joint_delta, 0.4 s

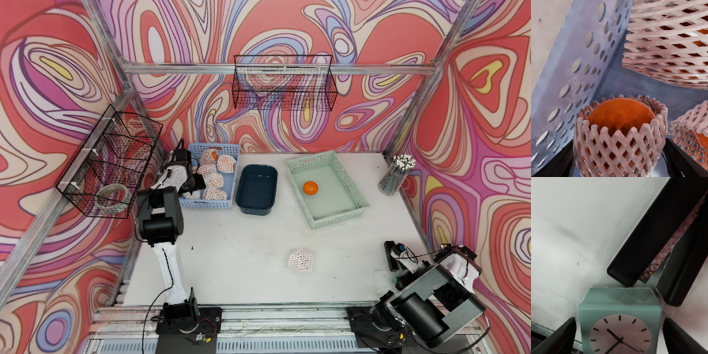R joints -59 68 33 -55 -9 -86, 107 -422 27, 15 9 -98, 46 -89 -1, 75. L joints 6 124 96 -42 -6 -15, 488 384 47, 32 15 -93, 40 -92 -1, 78. Camera -130 63 885, 63 0 -77, -1 -100 0

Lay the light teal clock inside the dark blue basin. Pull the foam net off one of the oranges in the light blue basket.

R500500500500500500499 L501535556421510492501
